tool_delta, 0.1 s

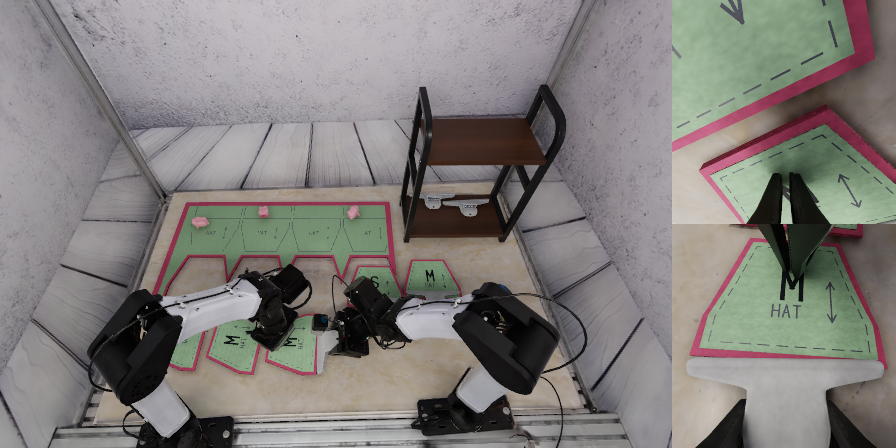R -30 869 316, -65 76 -1, -2 0 100, 49. L -160 872 321, 5 100 -4, 53 1 85, 4. Camera 892, -2 79 62, 100 3 0

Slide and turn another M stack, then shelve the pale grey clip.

R447482483504486508486 L508477518510503499499
